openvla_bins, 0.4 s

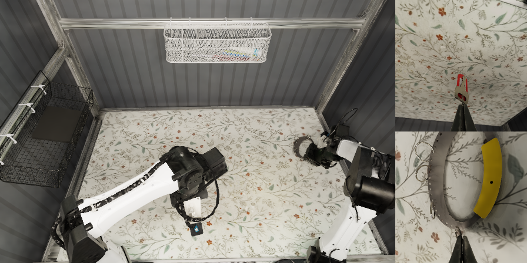R 471 118 1004, -17 24 95, 85 52 2, 3. L -30 204 712, -4 50 86, -97 18 -15, 2. Camera 884, -1 -63 -77

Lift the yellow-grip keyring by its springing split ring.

116 131 125 128 141 144 0 128 128 128 128 128 128 0
